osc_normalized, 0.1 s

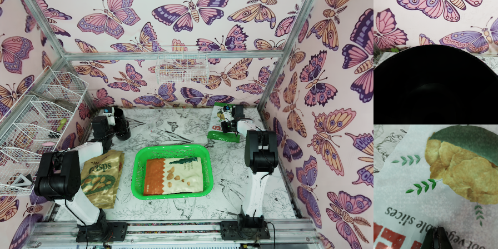R 534 -296 59, 57 14 -81, 24 -97 0, 7. L 503 319 159, 92 1 -40, 2 -100 0, 84. Camera -124 -62 888, 63 0 -77, -1 -100 -1

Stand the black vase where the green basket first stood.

[0.000, 0.000, 0.000, 0.000, 0.000, 0.000, 0.89, 0.000, 0.000, 0.000, 0.004, -0.002, 0.001, -0.56]
